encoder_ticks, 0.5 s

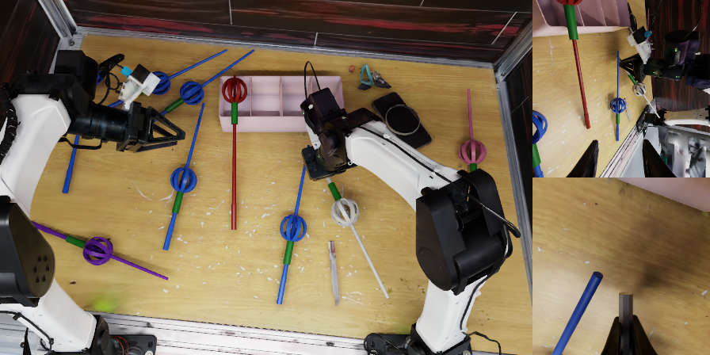R joints 25 115 83 -48 5 9, 378 -134 43, 20 1 -98, 29 -96 5, 11. L joints 0 105 90 -68 60 6, 360 162 205, 6 -86 -50, -21 -50 84, 40. Camera 1 6 846, 40 -2 -92, 0 -100 2
2338,3351,2994,1503,2104,2146,11,2053,3244,3068,1278,2726,2120,40

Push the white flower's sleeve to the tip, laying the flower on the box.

2395,3262,2972,1594,2016,1554,9,2063,3265,3077,1241,2752,2163,40
